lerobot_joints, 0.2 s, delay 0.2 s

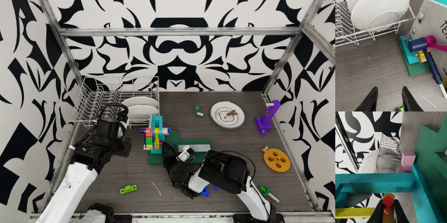R joints 65 130 50 77 47 93, 319 72 82, 95 30 -4, -4 -1 -100, 14. L joints -14 55 55 -48 -1 0, 262 233 211, 62 -17 -77, -26 -97 0, 33. Camera -125 73 887, 63 -2 -78, -1 -100 1
{"right_j1.pos": 64.7, "right_j2.pos": 130.3, "right_j3.pos": 49.8, "right_j4.pos": 77.1, "right_j5.pos": 46.9, "right_j6.pos": 92.7, "right_grip.pos": 16, "left_j1.pos": -14.5, "left_j2.pos": 55.4, "left_j3.pos": 55.4, "left_j4.pos": -48.3, "left_j5.pos": -1.1, "left_j6.pos": 0.0, "left_grip.pos": 37}

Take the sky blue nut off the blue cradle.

{"right_j1.pos": 64.8, "right_j2.pos": 130.6, "right_j3.pos": 49.7, "right_j4.pos": 77.9, "right_j5.pos": 46.4, "right_j6.pos": 92.7, "right_grip.pos": 33, "left_j1.pos": -14.5, "left_j2.pos": 55.4, "left_j3.pos": 55.4, "left_j4.pos": -48.3, "left_j5.pos": -1.1, "left_j6.pos": 0.0, "left_grip.pos": 37}
